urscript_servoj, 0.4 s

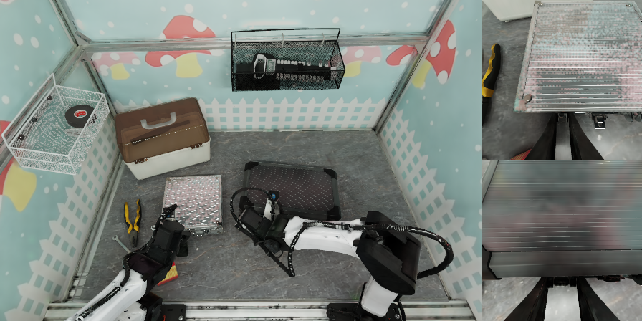R joints 60 100 59 -30 39 61, 271 -53 64, 67 -11 -74, -15 -99 2, 34. L joints -27 46 14 -17 -20 -21, 229 256 47, 70 4 -72, 5 -100 0, 14. Camera -126 41 883, 62 0 -78, 0 -100 -1
servoj([1.0486, 1.7499, 1.0258, -0.5279, 0.6751, 1.0662]) # right
rq_move(159) # right
servoj([-0.4641, 0.7977, 0.2357, -0.2937, -0.3446, -0.3601]) # left
rq_move(215) # left

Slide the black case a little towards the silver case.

servoj([1.0544, 1.7263, 1.0506, -0.5624, 0.7009, 1.0647]) # right
rq_move(255) # right
rq_move(255) # left
